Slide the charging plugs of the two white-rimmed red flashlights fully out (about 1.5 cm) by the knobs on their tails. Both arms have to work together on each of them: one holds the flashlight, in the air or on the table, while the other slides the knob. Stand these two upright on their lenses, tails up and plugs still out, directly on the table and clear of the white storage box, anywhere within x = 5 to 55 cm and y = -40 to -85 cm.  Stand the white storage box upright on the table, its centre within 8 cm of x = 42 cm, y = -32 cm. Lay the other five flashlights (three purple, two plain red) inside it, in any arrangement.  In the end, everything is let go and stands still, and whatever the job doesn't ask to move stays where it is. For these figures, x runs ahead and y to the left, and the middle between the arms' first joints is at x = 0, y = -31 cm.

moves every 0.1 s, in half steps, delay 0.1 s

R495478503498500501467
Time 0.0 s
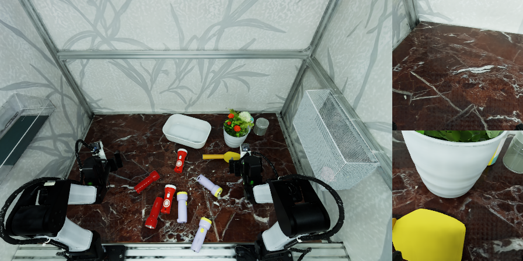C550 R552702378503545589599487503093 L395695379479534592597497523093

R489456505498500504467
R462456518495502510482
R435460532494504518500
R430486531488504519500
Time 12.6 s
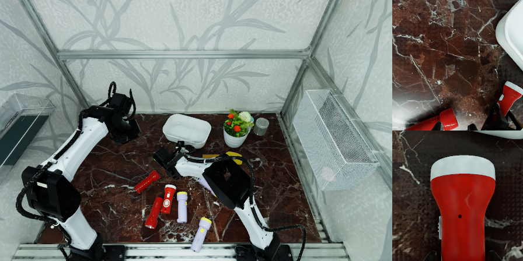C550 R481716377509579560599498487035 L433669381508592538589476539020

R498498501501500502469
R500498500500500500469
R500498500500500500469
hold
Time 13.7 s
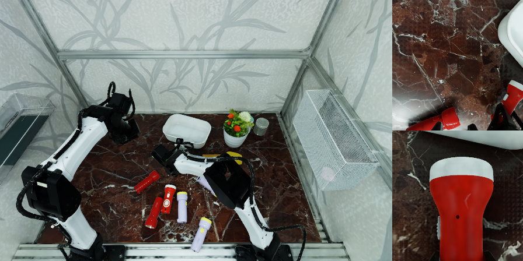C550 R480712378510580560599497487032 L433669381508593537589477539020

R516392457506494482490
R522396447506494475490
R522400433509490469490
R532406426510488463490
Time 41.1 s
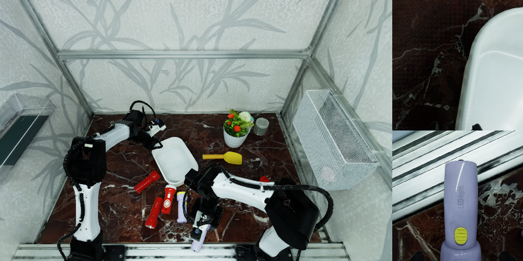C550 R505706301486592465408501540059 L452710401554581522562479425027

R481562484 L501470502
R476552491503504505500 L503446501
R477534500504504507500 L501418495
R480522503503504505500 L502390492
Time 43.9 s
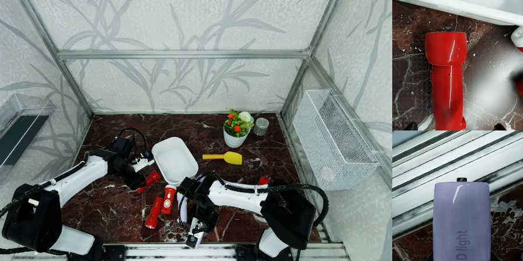C550 R501708299485593466409499541036 L439702349527595516567494426060

R487412536498512497490 L499502510516498500500
R481428556497518499490 L500492512513498499500
R481450568495522496490 L502484511512498497500
R481468573494524494490 L503476512512500497500
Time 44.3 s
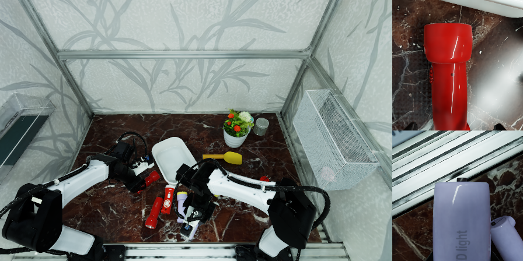C550 R496696306481593468411498546036 L438706349525595518567496426060

R486478551495518496490 L504476510510500496500
R487474555497518499490 L503476505508500498500
R487474564497518499490 L503478505508500498500
R483472583497522499490 L502480503508500498500
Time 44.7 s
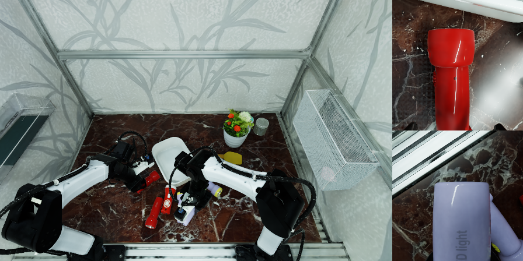C550 R493694315480593469416500554036 L438705350526594520567497426060

R486478565500518500490 L502486503
R493480561497518499490 L501494502
R497480565497520499490
R494480586497524499490
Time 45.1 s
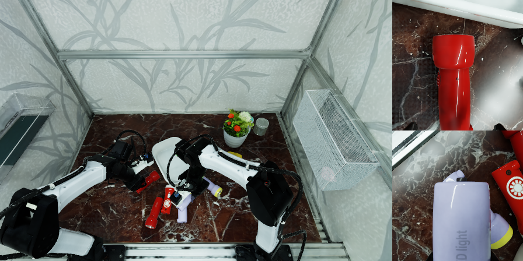C550 R491692327477593471421501562036 L438703350527593523567499426060

R500484568500520500490
R502486564498518501490
R508486568497518499490
R506486586498522501490
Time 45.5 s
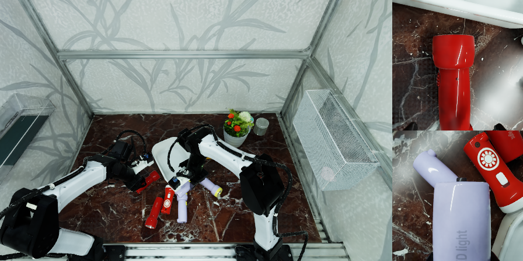C550 R490692338475593473428501570036 L438703350527593523567499426060

R509490569500518500490
R515492563498518501490
R517492567497518499490
R517492581498522501490
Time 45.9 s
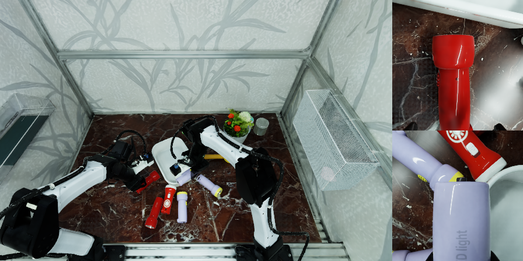C550 R491692349472593475435501576036 L438703350527593523567499426060

R517494567498520501490
R523494554497518499490
R520492544497514499490
R518492545498514501490
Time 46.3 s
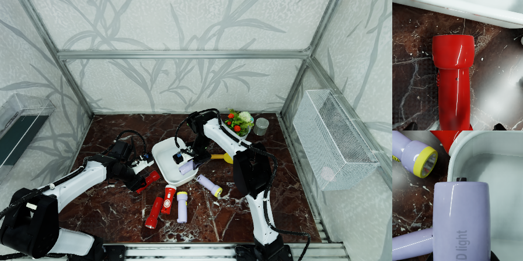C550 R493693361470593478443501582036 L438703350527593523567499426060

R519496542498512501490
R518496533498512501490
R515494528498510501490
R512492523498508501490
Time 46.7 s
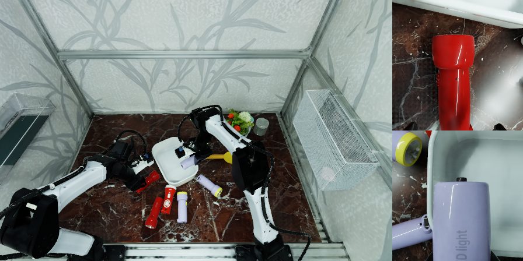C550 R495693367469593480447501585036 L438703350527593523567499426060

R512492523500508500490
R514492522500508500490
R514494522498508501490
R515494524500506500490
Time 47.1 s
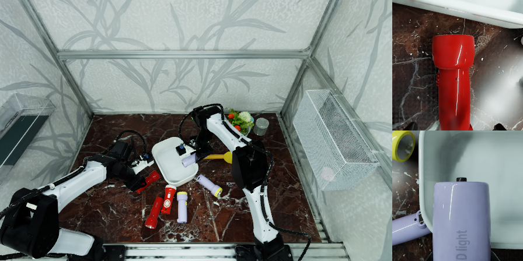C550 R496693370469593480450501586036 L438703350527593523567499426060

R511494519
R509492511
R509490506
R507490507
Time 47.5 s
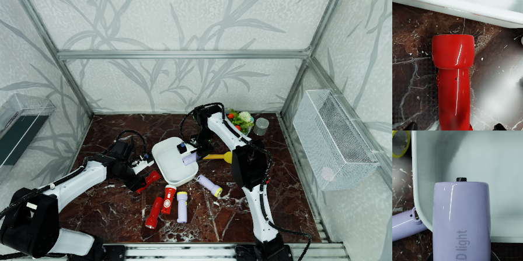C550 R497694371468593481451501587036 L438703350527594523567499426060

R507492507
R507492507
R507494507
R505496504
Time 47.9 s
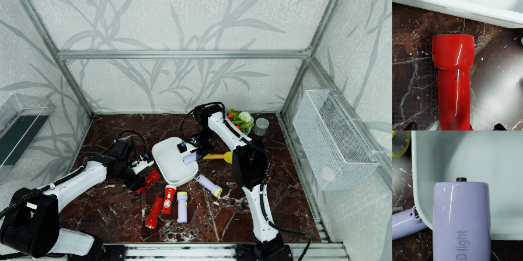C550 R497693372468593481451501587036 L438703350527594523567499426060

hold
hold
hold
hold
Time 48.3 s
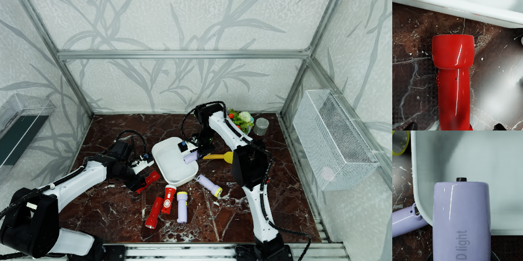C550 R498693372468593481452501588036 L438703350527594523567499426060

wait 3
L503518505
L506538510
L510560513
L512574512
L511568510
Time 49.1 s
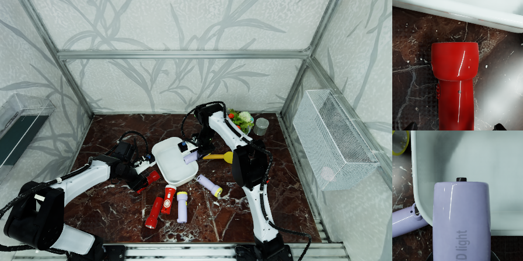C550 R498693372468593481452501588036 L440707352527593523566499425060

L510556513
L507538512
L505528509
L501518502502496499494
